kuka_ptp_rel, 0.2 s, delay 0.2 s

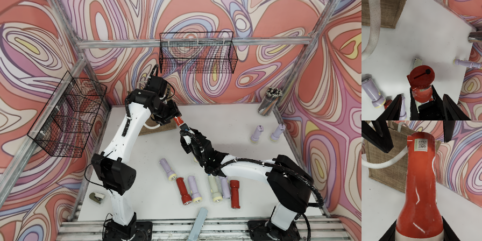R joints 52 103 61 25 27 -9, 380 51 197, 88 38 -27, 45 -85 28, 49. L joints -20 110 123 -74 15 -41, 410 106 281, 35 -41 -84, 20 -85 49, 57. Camera -94 65 882, 63 1 -78, -1 -100 -2

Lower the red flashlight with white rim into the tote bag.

R: GRIP(5.7)
L: PTP_REL {A1 -0.22, A2 0.18, A3 -1.01, A4 1.35, A5 -0.06, A6 -0.29}
L: GRIP(57.8)
